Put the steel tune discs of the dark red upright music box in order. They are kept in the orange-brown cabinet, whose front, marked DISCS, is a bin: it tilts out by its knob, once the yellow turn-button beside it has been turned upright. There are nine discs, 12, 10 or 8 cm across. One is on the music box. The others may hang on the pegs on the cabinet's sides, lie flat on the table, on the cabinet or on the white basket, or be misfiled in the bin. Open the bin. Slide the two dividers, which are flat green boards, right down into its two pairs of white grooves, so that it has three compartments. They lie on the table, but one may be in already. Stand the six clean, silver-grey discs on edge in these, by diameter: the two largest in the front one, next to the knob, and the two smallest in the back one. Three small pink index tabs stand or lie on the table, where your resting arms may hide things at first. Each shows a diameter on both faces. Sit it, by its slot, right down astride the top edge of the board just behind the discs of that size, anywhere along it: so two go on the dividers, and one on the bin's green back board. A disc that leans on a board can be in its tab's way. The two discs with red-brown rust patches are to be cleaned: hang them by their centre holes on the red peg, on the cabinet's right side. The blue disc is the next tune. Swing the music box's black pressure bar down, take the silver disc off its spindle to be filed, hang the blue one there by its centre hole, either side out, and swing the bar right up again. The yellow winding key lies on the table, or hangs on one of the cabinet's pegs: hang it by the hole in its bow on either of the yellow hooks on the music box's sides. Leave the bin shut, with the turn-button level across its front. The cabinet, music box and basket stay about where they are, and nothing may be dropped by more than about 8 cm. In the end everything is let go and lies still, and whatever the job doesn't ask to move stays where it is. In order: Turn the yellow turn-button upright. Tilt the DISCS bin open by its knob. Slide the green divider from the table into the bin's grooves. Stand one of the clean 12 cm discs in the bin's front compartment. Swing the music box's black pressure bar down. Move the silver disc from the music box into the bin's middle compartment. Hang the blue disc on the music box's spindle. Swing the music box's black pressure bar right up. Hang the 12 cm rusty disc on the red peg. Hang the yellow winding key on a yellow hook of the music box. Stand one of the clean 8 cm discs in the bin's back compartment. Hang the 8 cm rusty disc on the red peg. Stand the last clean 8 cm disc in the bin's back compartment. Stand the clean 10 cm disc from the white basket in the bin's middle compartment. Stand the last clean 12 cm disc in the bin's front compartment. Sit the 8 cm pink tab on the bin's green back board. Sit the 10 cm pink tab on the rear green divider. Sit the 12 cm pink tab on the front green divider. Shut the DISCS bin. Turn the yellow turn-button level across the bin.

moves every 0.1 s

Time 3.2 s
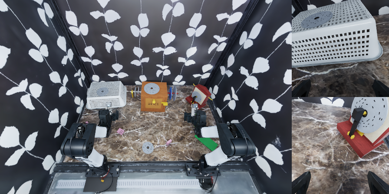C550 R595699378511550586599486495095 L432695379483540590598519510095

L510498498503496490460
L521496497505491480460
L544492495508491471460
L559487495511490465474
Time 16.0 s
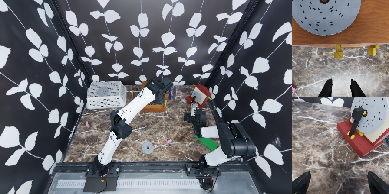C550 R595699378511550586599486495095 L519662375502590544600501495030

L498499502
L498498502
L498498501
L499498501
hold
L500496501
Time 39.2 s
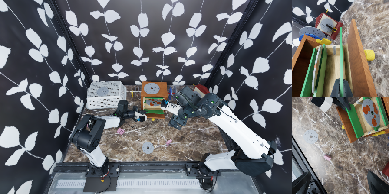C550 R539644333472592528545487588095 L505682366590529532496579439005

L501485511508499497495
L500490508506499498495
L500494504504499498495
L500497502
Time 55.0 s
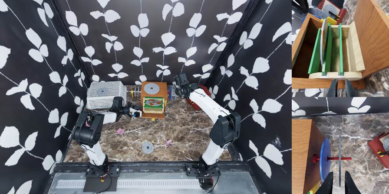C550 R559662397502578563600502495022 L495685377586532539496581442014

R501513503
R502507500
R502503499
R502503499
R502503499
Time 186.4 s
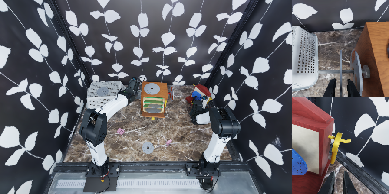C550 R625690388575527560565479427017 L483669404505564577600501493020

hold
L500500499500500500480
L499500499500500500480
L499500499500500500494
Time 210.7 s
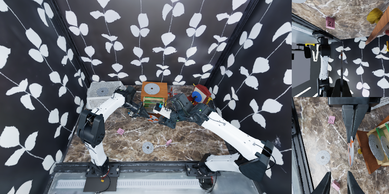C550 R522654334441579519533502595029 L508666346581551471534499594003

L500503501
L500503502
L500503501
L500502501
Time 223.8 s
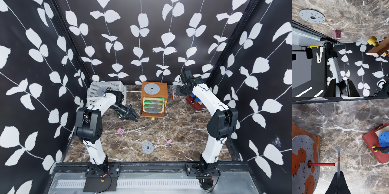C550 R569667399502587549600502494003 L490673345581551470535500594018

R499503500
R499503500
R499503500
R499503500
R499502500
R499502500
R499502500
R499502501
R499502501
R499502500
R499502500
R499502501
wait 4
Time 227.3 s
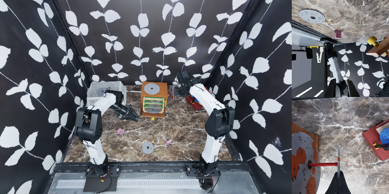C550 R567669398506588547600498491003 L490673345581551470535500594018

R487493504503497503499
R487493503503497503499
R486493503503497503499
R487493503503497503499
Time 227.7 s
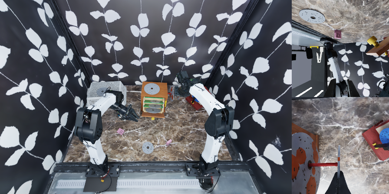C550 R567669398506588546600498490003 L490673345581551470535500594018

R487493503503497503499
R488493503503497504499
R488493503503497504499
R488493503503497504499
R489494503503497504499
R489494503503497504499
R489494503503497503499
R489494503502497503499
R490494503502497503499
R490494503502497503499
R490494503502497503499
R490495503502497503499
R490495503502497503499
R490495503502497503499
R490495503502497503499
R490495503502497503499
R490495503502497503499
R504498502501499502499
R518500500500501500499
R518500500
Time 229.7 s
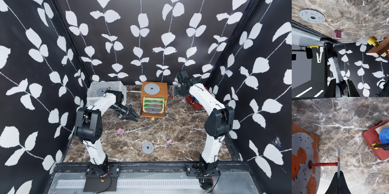C550 R567669398506588547600498491003 L490673345581551470535500594018

R516500499
R511500499500500500499
R506500499500499500499
R510496500502499501499
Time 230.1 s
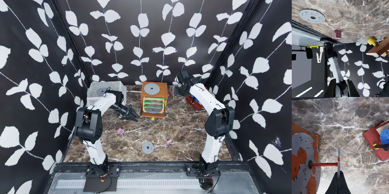C550 R567669398505588546600499491003 L490673345581551470535500594018

R513492501503499502499
R510492501503499502499
R507492501503499502499
R507492501
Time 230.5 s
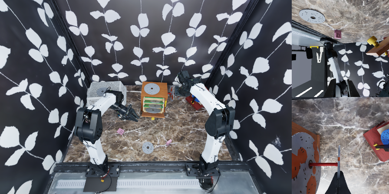C550 R567669398504589546600500493003 L490673345581551470535500594018

R507492501
R507492501
R507492501
R507492501
R507492501
R507493501
R512498497
R518499496499504495499
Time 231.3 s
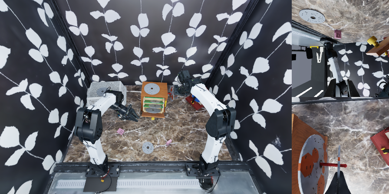C550 R563667399495587549600507498003 L490673345581551470535500594018

R520499497499505494499
R519499497499505494499
R516499496499505494499
R515499496499505495499
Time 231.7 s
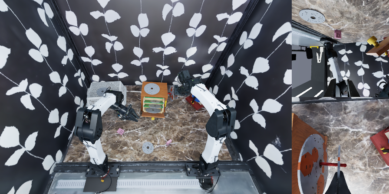C550 R563667399496587549600506498003 L490673345581551470535500594018

R515499497499504495499
R514499497499504495499
R512499497499504496499
R509499498499503497499
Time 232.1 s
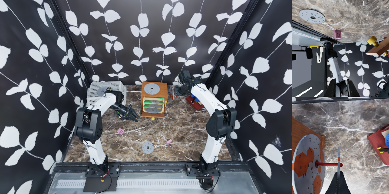C550 R565667399498587549600504496003 L490673345581551470535500594018

R507499498499502497499
R507499498499502498499
R507499498499502498499
R506499498499502498499
R506499498499502498499
R506499498499502498499
R506499498
R506498499
R506498499
R506498499
R506499499
R505498499
R506498499
R509503501
R512507504500502498499
R512507504500502498499
R512508502499503498499
R512508502499503498499
R511508502499502498499
R512508502499502498499
R511508502499503498499
R511508502499503498499
R512508502499503498499
R511508502499502498499
R511508502499502498499
R511508502499502498499
R511508502499502498499
R511508502499502498499
R511506503499502498499
R512505504499502498499
R512505504499502498499
R511505504499502498499
R511505504499502498499
R511505504499502498499
R511505504500502498499
R511505504500502498499
R511505504499502498499
R511505504499502498499
R511505504499502498499
R511505504499502498499
R511505504500502498499
R511505504499502498499
R511505504499502498499
R517507506499503497499
R522509508499504496499
R522509508499504496499
R521509508499504495499
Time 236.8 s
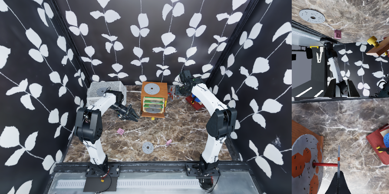C550 R571667399503587548600501492003 L490673345581551470535500594018

R518509508499504496499
R488509507500496503499
R466512506499490507499
R461514506498489509499
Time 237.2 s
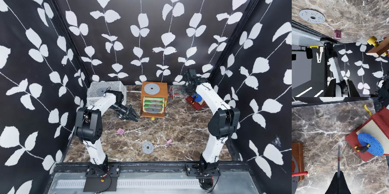C550 R581666400515586549598492483003 L490673345581551470535500594018

R464514506498490509499
R472514506498492509499
R481514506498494508499
R487513505498496507499
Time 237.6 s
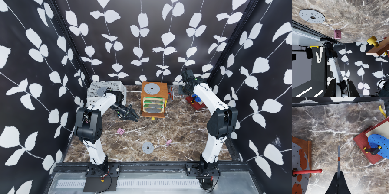C550 R574667401509586550599496489003 L490673345581551470535500594018

R490510502498497505499
R494506500498498503499
R498503499
R500502499
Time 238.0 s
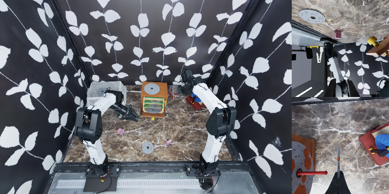C550 R572669402504587549600500491003 L490673345581551470535500594018

R501501499
R502501499
R502500499
R502500499
R502500499
R502500499
hold
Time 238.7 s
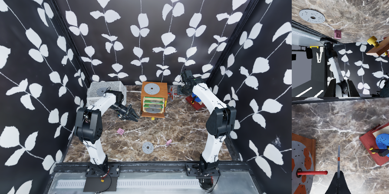C550 R572669401504588548600500492003 L490673345581551470535500594018

hold
hold
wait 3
R493496494501499501499
R486492487501498502499
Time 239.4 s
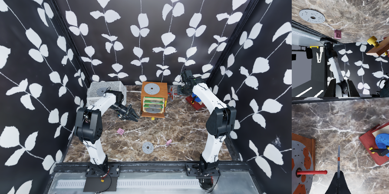C550 R572669401504588548600500492003 L490673345581551470535500594018

R487492488
R489492488
R495491490
R498491491
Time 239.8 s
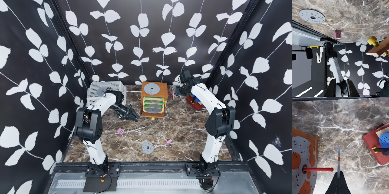C550 R569670400503588548600500494003 L490673345581551470535500594018

R498491491
R498491492
R498491494
R498494497
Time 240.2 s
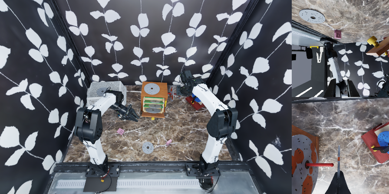C550 R569667399503587549600501493003 L490673345581551470535500594018

R498500498
R499504499
R499504500
R499502501
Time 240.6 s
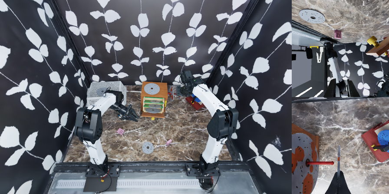C550 R569667398502587549600501493003 L490673345581551470535500594018

R499501501
hold
R499501501
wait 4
R502499503
R504497504
R501497504
R499497504
R497497504
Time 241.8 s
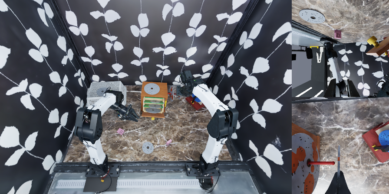C550 R569667398502587549600502493003 L490673345581551470535500594018

R496498504
R495499503
R495500503
R496501503
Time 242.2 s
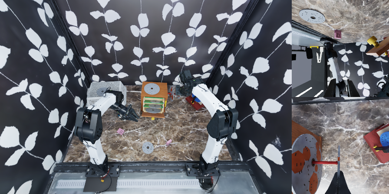C550 R567666398501587550600502494003 L490673345581551470535500594018

R496502504
R495503504
R494503504
R493503504
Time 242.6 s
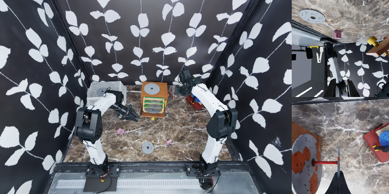C550 R567666398503587550600501493003 L490673345581551470535500594018

R492503504
R490502504
R488503505
R488503505
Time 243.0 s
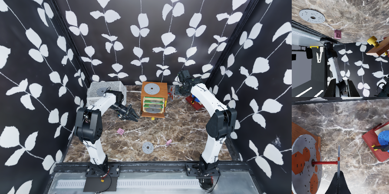C550 R567666398504587549600500492003 L490673345581551470535500594018

R488502505
R489503505
R489503505500498502499
R489503505500498502499
R489503505500498502499
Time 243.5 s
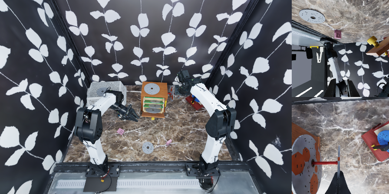C550 R567666398506587549600499491003 L490673345581551470535500594018

R489502504500498503499
R489502504500498503499
R489501503500498503499
R490501502500497503499
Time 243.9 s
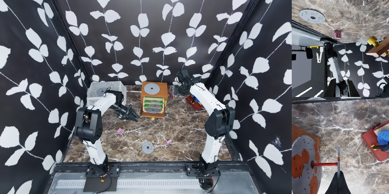C550 R567666399507587548600498490003 L490673345581551470535500594018

R490500502501497503499
R490500502501497503499
R491500502501497503499
R491500502501497503499
R491500502501497503499
R491500502501497503499
R491500502501497503499
R491500502501497503499
R491500502501498503499
R491500502501498503499
R491500502501497503499
R505500501501499501499
R519500500500501500499
R518500500
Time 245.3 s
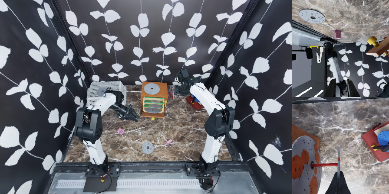C550 R567667399506587548600499491003 L490673345581551470535500594018

R517500499
R511498499501501499499
R507495501502500498499
R519499498501503495499
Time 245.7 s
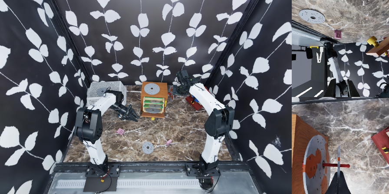C550 R561667400496587549600507497003 L490673345581551470535500594018

R532503497500505494499
R535503497500506493499
R536502494499507491499
R535500494499507490499
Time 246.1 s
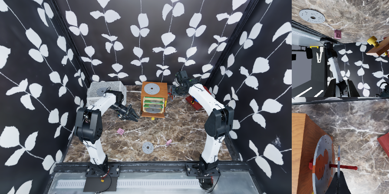C550 R559668400491587549600510500003 L490673345581551470535500594018

R537500494499508490499
R539500494499508490499
R539500494499508490499
R539500494499508490499
R539500495499508490499
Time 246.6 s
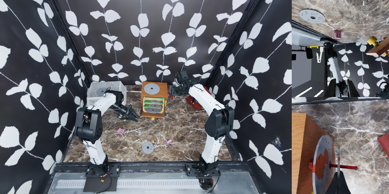C550 R559668400491586550599510500003 L490673345581551470535500594018

R535499494498508490499
R532499494498508490499
R527499495499507491499
R519499496499505492499
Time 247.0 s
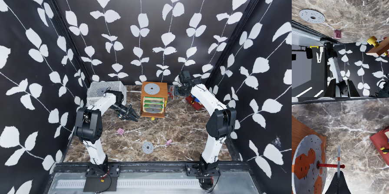C550 R564668400496587549600507497003 L490673345581551470535500594018

R512499496499503494499
R507500497499502496499
R503500498
R498498501
